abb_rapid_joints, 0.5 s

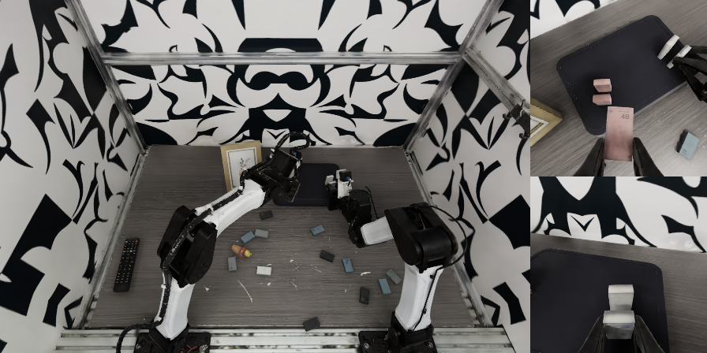R joints 13 116 44 56 0 1, 491 -193 77, 94 21 -27, 22 -98 0, 23. L joints -36 118 98 -27 -3 -5, 443 -26 141, 55 -36 -76, -53 -85 2, 24. Camera -112 65 900, 62 -1 -79, -1 -100 1
T_ROB_R: MoveAbsJ [12.9,116.3,44.4,56.1,0.2,0.9], vmax, fine, tool0;
T_ROB_R: g_MoveTo 23.2;
T_ROB_L: MoveAbsJ [-35.8,117.7,97.8,-27.2,-3.5,-4.5], vmax, fine, tool0;
T_ROB_L: g_MoveTo 23.7;

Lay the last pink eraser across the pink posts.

T_ROB_R: g_MoveTo 12.3;
T_ROB_L: MoveAbsJ [-34.5,122.4,102.5,-28.2,-4.4,-4.8], vmax, fine, tool0;
T_ROB_L: g_MoveTo 13.2;
